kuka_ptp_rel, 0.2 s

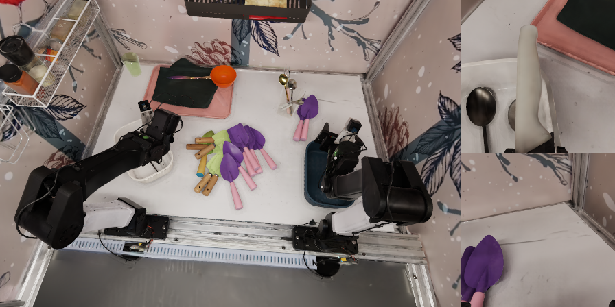R joints -2 88 10 69 12 7, 356 -355 124, 95 -25 -18, -27 -96 -7, 88. L joints -23 70 36 -22 -38 -38, 303 288 123, 65 40 -65, 48 -88 -7, 24. Camera -131 -3 843, 45 2 -89, 7 -100 1

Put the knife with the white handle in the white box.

L: PTP_REL {A1 1.41, A2 -6.29, A3 -3.23, A4 -2.49, A5 1.08, A6 1.21}
L: GRIP(0.0)
